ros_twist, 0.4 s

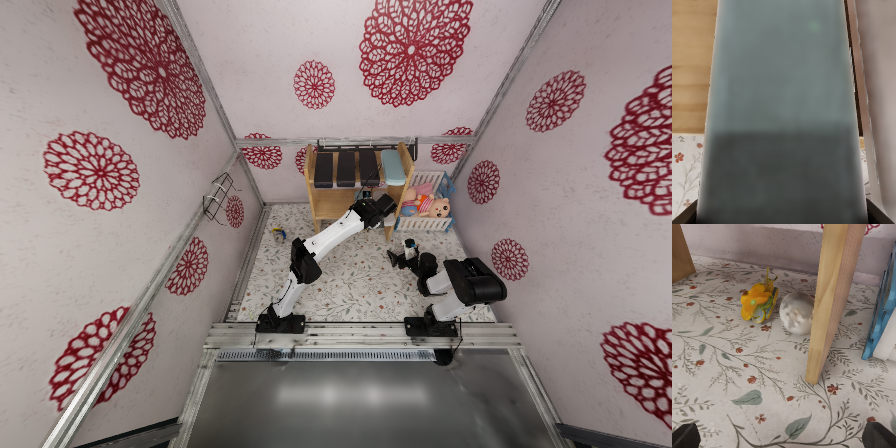R 322 -214 86, 86 43 -27, 45 -89 -1, 91. L 369 -52 245, 64 -3 -77, 3 -100 6, 75. Camera -161 52 878, 63 3 -78, 2 -100 -2

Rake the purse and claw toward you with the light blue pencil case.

right_twist: {linear: {x: 0.000, y: 0.000, z: 0.000}, angular: {x: 0.00, y: 0.00, z: 0.00}}
right_gripper: {position: 0.091}
left_twist: {linear: {x: 0.020, y: 0.001, z: -0.021}, angular: {x: 0.00, y: 0.00, z: -0.01}}
left_gripper: {position: 0.034}
